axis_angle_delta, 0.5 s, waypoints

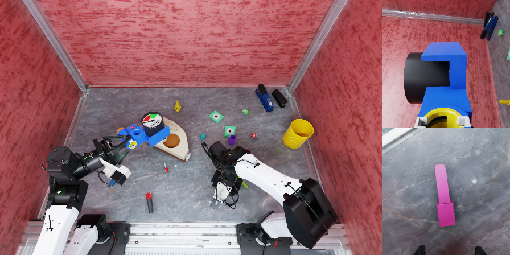R 150 -155 69, -16 9 -98, 47 88 0, 36. L 235 166 316, 57 -82 -3, -11 -4 -99, 36. Camera -83 -38 924, 52 1 -85, 1 -100 -1

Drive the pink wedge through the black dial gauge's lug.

right position: -0.2 -0.5 -0.3; rotation: -0.89 0.44 0.15 1.9; gripper: 3.4
left position: -0.5 -0.3 1.5; rotation: -0.07 -0.77 -0.63 4.3; gripper: 0.0
